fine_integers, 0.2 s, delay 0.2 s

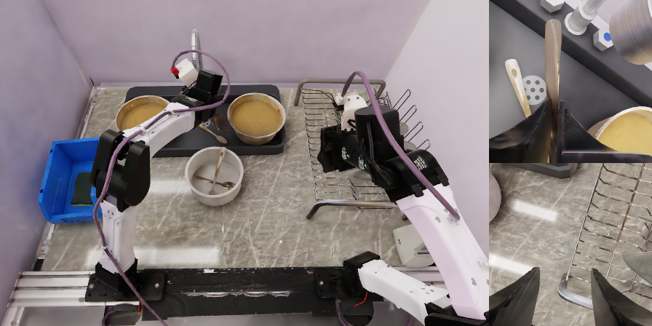R 257 -218 278, 73 21 -65, 27 -96 -1, 50. L 543 119 156, 83 27 -49, 47 -81 34, 9. Camera -121 9 860, 51 -3 -86, -2 -100 2
25704,-21751,27788,-27174,-3734,-12571,4962,54338,11868,15577,25099,9417,15585,947

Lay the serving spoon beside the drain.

25704,-21750,27786,-27166,-3740,-12569,5045,54297,15769,9754,27205,11285,14877,0
